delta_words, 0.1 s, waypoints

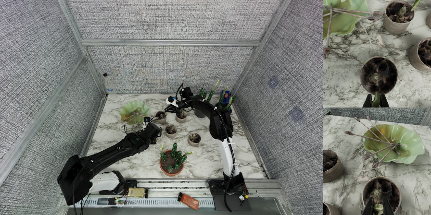R 39 746 593, -90 43 -7, -10 -6 99, 11. L -74 739 395, 5 76 65, 100 -3 -3, 11. Camera 876, 0 77 64, 100 -1 0

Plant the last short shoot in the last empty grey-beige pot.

R left 1 up 7 near 8 tipnear 2 ccw 1 tipleft 1 close 5 L left 4 down 1 away 3 tipaway 1 ccw 1 close 3
